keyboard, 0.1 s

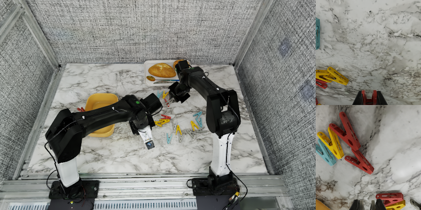R 94 806 580, -30 94 14, 66 31 -68, 15. L -45 800 396, 11 99 11, -92 14 -35, 15. Camera 886, 2 83 56, 100 -2 0

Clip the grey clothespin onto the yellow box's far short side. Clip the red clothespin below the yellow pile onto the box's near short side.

R> a18 r13 w2 i4 q5 j2 x15 L> a16 r13 s1 k2 q3 l4 x15
